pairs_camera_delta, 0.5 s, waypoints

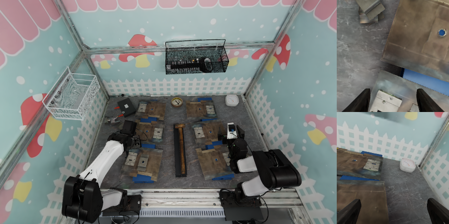R 364 99 893, 8 -71 70, 96 -14 -24, 93. L -212 187 862, -8 27 96, 98 -18 13, 66. Camera 906, -2 -61 -80

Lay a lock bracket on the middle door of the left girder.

R: position x=+0 y=+0 z=+0 | L: position x=-98 y=-114 z=+111 rotation rx=+0.8 ry=-20.5 rz=-26.5 grip=+1
